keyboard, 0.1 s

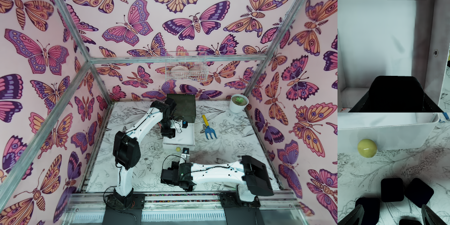R 68 787 259, 9 79 61, 99 1 -15, 79. L 0 739 442, 24 97 0, -8 2 -100, 57. Camera 898, -1 78 63, 100 2 0

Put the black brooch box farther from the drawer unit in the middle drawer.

R> a1 f4 s12 k2 e1 j1 z2 L> a1 x42
